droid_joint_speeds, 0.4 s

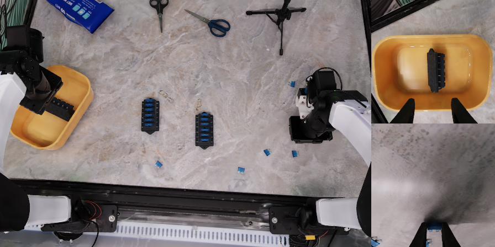R joints 0 88 45 -49 0 1, 225 -302 16, -2 -1 -100, 0 -100 1, 17. L joints 6 87 71 -63 -16 -56, 296 383 139, 15 30 -94, 89 -45 0, 45. Camera -2 -5 845, 31 3 -95, 1 -100 -3

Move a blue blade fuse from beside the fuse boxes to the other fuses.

[0.00, 0.01, 0.00, 0.00, 0.00, 0.00, 0.89, 0.00, 0.00, 0.00, 0.00, 0.00, 0.00, 0.49]
